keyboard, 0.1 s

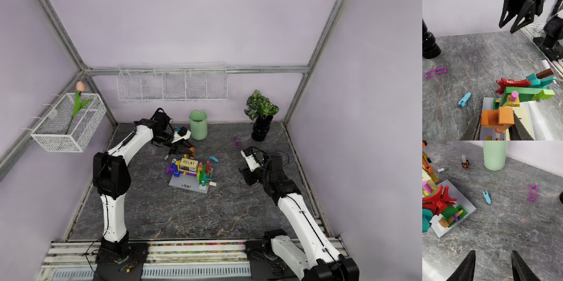R 149 691 411, -42 61 68, 85 -1 53, 44. L -94 677 499, 89 44 -16, -18 0 -98, 28. Camera 878, 0 77 63, 100 0 0

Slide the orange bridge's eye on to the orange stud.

R> x1 L> x28
